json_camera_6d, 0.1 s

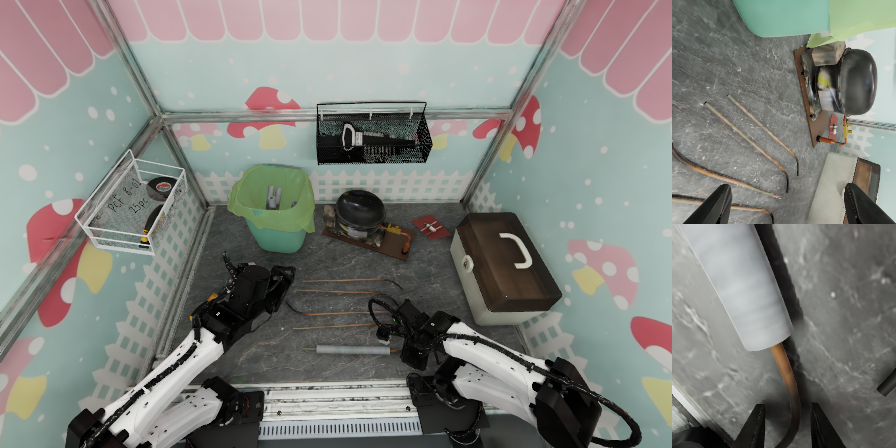R 218 395 834, -9 62 78, 39 -70 60, 27. L -141 162 789, 34 -19 92, 45 -82 -34, 72. Camera 908, 2 -63 -77
{"right": {"position": [0.218, 0.395, 0.834], "rotation": [-0.917, -0.356, 0.179, 0.388, -0.696, 0.604], "gripper": 0.027}, "left": {"position": [-0.141, 0.162, 0.789], "rotation": [-0.821, -0.535, 0.199, 0.454, -0.824, -0.338], "gripper": 0.072}}

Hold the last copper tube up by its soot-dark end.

{"right": {"position": [0.217, 0.391, 0.837], "rotation": [-0.913, -0.368, 0.174, 0.397, -0.708, 0.584], "gripper": 0.028}, "left": {"position": [-0.122, 0.192, 0.787], "rotation": [-0.907, -0.301, 0.293, 0.191, -0.917, -0.350], "gripper": 0.075}}
